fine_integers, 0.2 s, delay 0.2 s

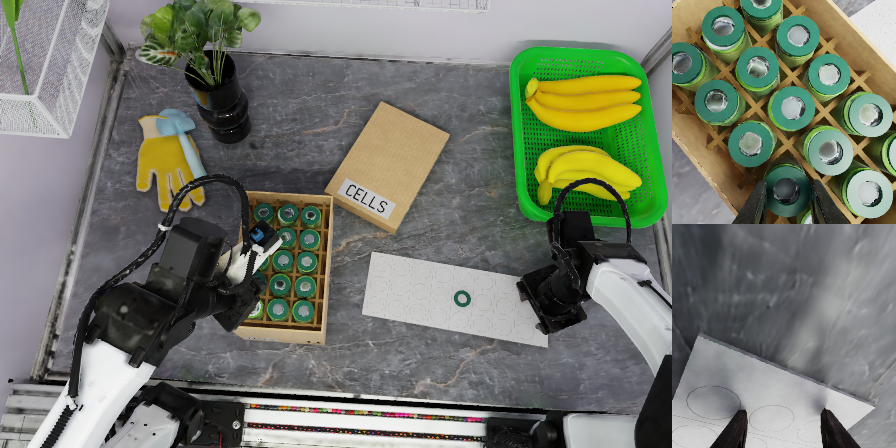R 217 -297 18, -9 1 -100, -91 -41 8, 49. L 209 189 170, 37 -34 -87, -67 -74 0, 30. Camera 43 53 901, 34 2 -94, 6 -100 0
21742,-29712,1812,25933,-16862,-1236,4942,20864,18850,17014,26715,-10322,7164,2951

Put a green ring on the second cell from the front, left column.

21281,-29697,1611,25807,-16833,-1451,4977,20824,19017,16131,26930,-10308,6702,2556
